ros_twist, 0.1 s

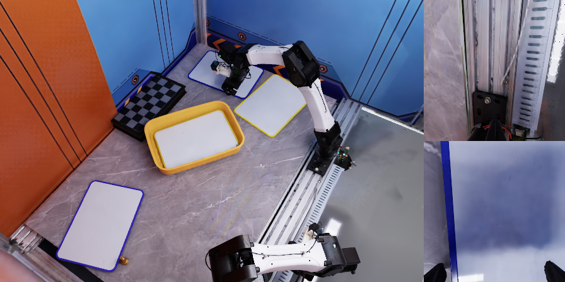R 476 -402 26, 26 -17 -95, 6 -98 19, 86. L -52 178 104, 39 -14 -91, -92 -4 -38, 0. Camera -39 547 1175, 31 -47 -83, -84 -54 -1

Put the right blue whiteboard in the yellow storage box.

right_twist: {linear: {x: 0.008, y: -0.048, z: 0.009}, angular: {x: -0.02, y: -0.03, z: -0.01}}
right_gripper: {position: 0.087}
left_twist: {linear: {x: 0.000, y: 0.000, z: 0.000}, angular: {x: 0.00, y: 0.00, z: 0.00}}
left_gripper: {position: 0.000}
